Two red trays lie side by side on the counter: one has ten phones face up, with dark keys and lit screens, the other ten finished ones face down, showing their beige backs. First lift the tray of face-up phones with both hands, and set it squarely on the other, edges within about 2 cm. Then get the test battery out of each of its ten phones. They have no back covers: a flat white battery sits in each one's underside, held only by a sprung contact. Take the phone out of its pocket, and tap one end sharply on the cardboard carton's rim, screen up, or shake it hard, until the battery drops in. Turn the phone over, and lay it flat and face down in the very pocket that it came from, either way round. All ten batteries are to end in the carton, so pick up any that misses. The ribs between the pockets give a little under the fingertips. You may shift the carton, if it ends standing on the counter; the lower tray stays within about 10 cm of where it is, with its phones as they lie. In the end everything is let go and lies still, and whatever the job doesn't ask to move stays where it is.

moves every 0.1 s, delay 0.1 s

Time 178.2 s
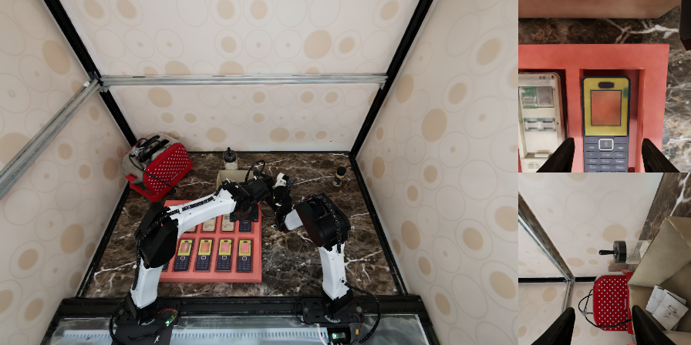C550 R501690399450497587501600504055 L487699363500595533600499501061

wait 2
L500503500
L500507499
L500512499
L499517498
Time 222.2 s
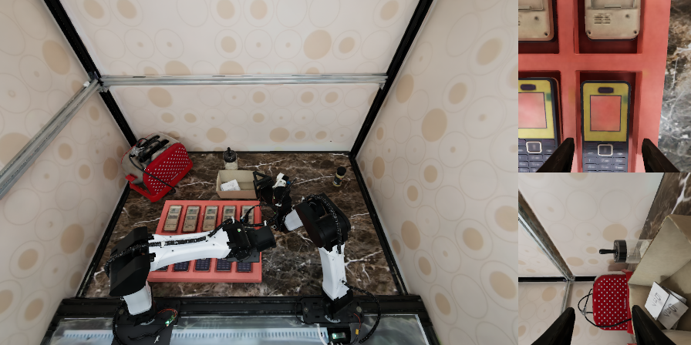C550 R501690399450497587502600504055 L488699327500594533600499501061

L501499501
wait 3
L499503499
L497506499
L497506499
L495506498
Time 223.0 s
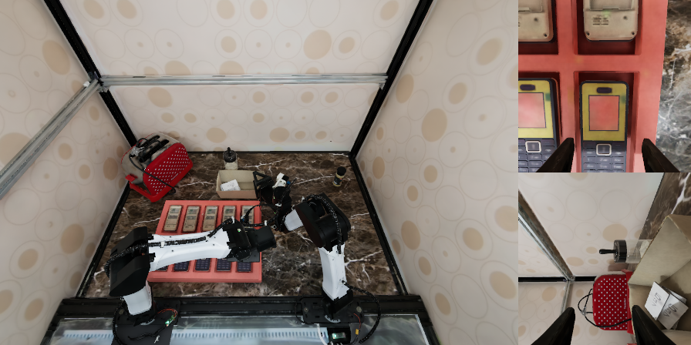C550 R501690399450497587502600504055 L489699327500594534600499501061

L496510498
L496515499
L497519499
L497522499
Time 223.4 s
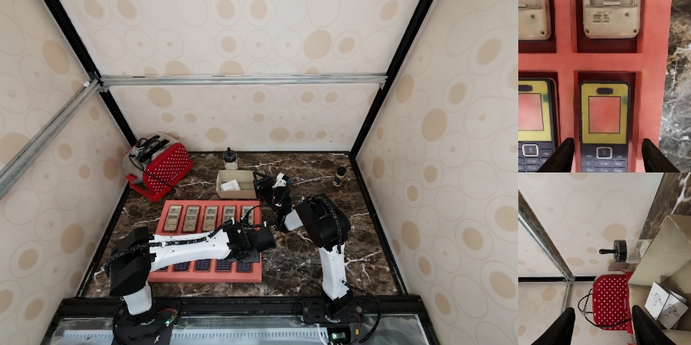C550 R501690399450497587502600504055 L488701327501594534600499501061

L497523499
L497525499
L497531499
L497538499
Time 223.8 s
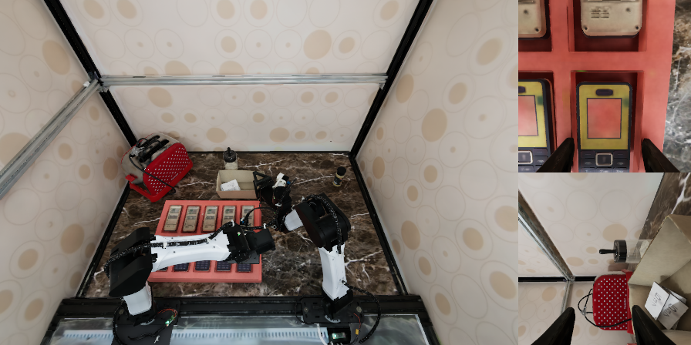C550 R501690399450497587502600504055 L488702327501594535600498501061

L497537497497500502476
L496536497496500502476
L500519497496500500487
L502504497495500500490
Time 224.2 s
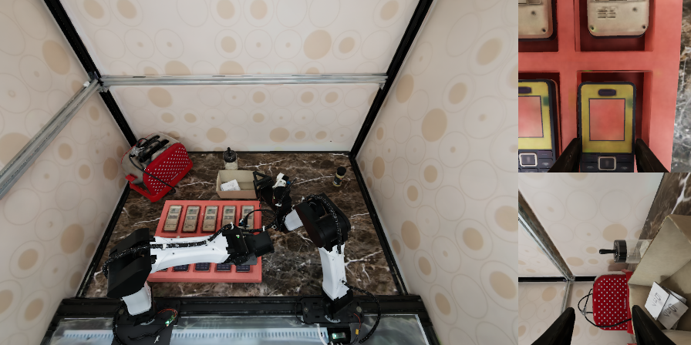C550 R501690399450497587502600504055 L487703327500593538600500500049

L502505497495500500490
L502493497495500500490
L500480497495500501490
L500468499496500501490
